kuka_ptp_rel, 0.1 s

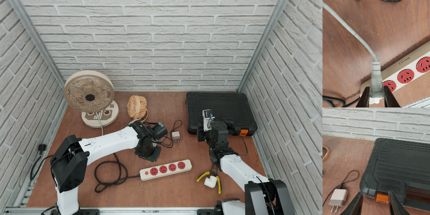R joints 7 72 29 19 -1 -2, 378 -256 153, 90 13 -42, 16 -99 3, 36. L joints -52 112 86 -57 1 -30, 238 -7 78, 5 -11 -99, -38 -92 8, 19. Camera -110 -55 881, 63 0 -78, 0 -100 0

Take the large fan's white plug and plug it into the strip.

R: PTP_REL {A1 0.59, A2 -1.93, A3 2.22, A4 -7.03, A5 -1.45, A6 -0.35}
R: GRIP(36.3)
L: PTP_REL {A1 -0.36, A2 -2.59, A3 -3.92, A4 4.39, A5 -1.33, A6 1.44}
L: GRIP(0.0)
